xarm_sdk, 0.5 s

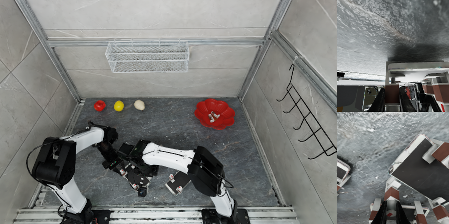R 179 34 74, 8 -5 -100, 13 99 -4, 14. L 191 170 56, -45 -43 -78, 68 -74 2, 17. Camera -122 -57 879, 65 0 -76, -1 -100 0
right.set_servo_cartesian([178.8, 34.0, 74.2, -177.5, 5.1, 172.8])
right.set_gripper_position(125)
left.set_servo_cartesian([190.9, 170.0, 56.1, 178.8, 38.4, 41.8])
left.set_gripper_position(158)

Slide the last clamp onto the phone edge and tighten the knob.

right.set_servo_cartesian([165.5, 50.2, 78.7, -181.2, 0.0, 173.5])
right.set_gripper_position(0)
left.set_servo_cartesian([190.7, 170.4, 56.1, 179.1, 38.5, 42.0])
left.set_gripper_position(0)
